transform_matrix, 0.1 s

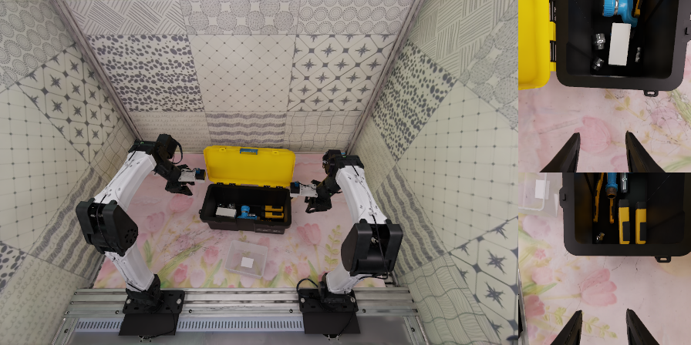R 278 -250 197, 0 36 -93, 100 -8 -3, 42. L 357 206 201, 7 -35 -93, -99 6 -10, 44. Camera -126 -63 882, 64 0 -77, -1 -100 0
right matrix: 0.085 0.996 0.004 0.278 0.929 -0.081 0.362 -0.250 0.361 -0.028 -0.932 0.197; gripper: 0.042
left matrix: -0.090 -0.993 0.070 0.357 -0.933 0.059 -0.354 0.206 0.347 -0.097 -0.933 0.201; gripper: 0.044

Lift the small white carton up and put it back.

right matrix: 0.076 0.997 0.027 0.290 0.919 -0.080 0.387 -0.243 0.388 -0.004 -0.922 0.203; gripper: 0.041
left matrix: -0.090 -0.996 -0.025 0.339 -0.914 0.092 -0.395 0.210 0.396 -0.013 -0.918 0.200; gripper: 0.045
